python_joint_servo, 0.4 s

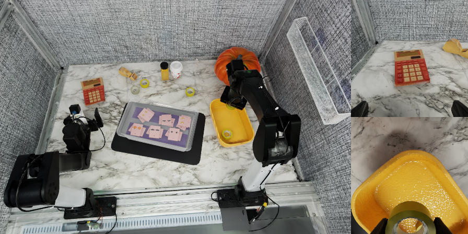R joints 3 103 85 -60 9 34, 378 -311 121, 21 -14 -97, -53 -85 1, 48. L joints 2 88 16 60 -5 1, 377 337 118, 97 13 -21, 13 -99 -4, 93. Camera -87 -25 889, 47 -3 -88, -6 -100 0
right.servo_j([0.057, 1.791, 1.483, -1.053, 0.150, 0.589])
right.gripper.move(0.048)
left.servo_j([0.039, 1.530, 0.275, 1.041, -0.095, 0.023])
left.gripper.move(0.093)

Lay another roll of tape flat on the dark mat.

right.servo_j([0.126, 1.970, 1.731, -1.107, 0.114, 0.456])
right.gripper.move(0.041)
